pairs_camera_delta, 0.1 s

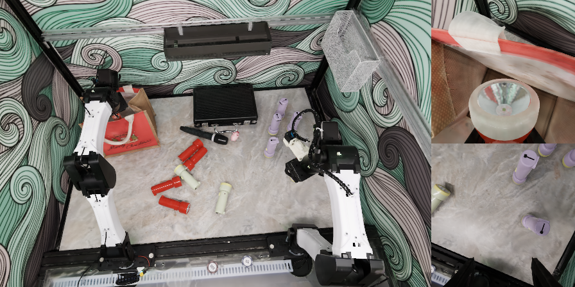R 263 78 814, -16 19 97, 88 -43 22, 60. L -415 -139 993, -37 3 93, 80 -49 33, 35. Camera 979, -2 -50 -87

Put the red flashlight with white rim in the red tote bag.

R: position x=+0 y=+0 z=+0 rotation rx=+0.1 ry=+0.0 rz=+0.0 grip=+1 | L: position x=-4 y=+37 z=+41 rotation rx=-3.1 ry=-0.5 rz=-13.8 grip=-11
